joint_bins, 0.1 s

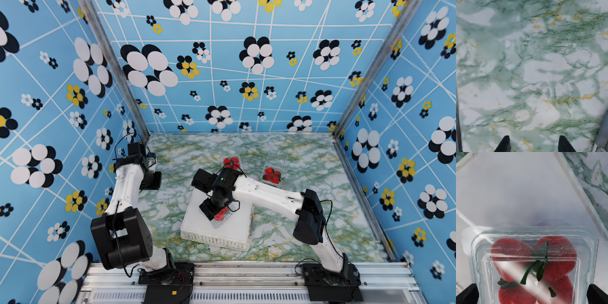R joints 65 127 121 -74 4 20, 213 119 143, 15 14 -98, 69 -72 0, 88. L joints 16 85 70 -59 0 14, 299 393 153, 24 8 -97, 5 -100 -7, 40. Camera -117 71 885, 63 1 -77, 0 -100 -1

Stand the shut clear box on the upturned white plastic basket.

128 129 129 127 128 128 255 128 128 128 128 128 128 110
